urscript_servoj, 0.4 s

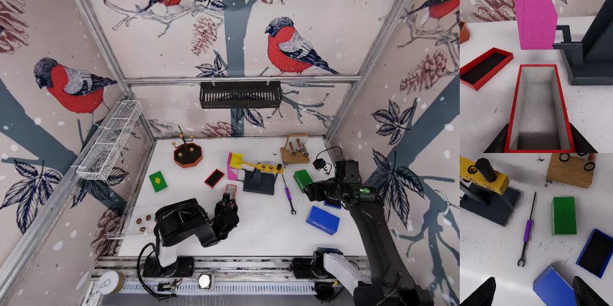R joints -5 58 60 -60 -11 -17, 255 -292 216, 55 15 -82, 27 -96 0, 76. L joints -60 109 24 52 -46 -25, 276 62 37, 92 -15 -37, -16 -99 0, 52. Camera -121 34 899, 64 2 -77, 1 -100 -2
servoj([-0.0802, 1.0095, 1.0473, -1.0412, -0.1922, -0.2974]) # right
rq_move(41) # right
servoj([-1.0542, 1.9018, 0.4203, 0.9046, -0.8074, -0.4417]) # left
rq_move(109) # left

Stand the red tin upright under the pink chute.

servoj([-0.0802, 1.0095, 1.0460, -1.0412, -0.1922, -0.2974]) # right
rq_move(39) # right
servoj([-0.9890, 1.9501, 0.4925, 0.9049, -0.7444, -0.3933]) # left
rq_move(138) # left
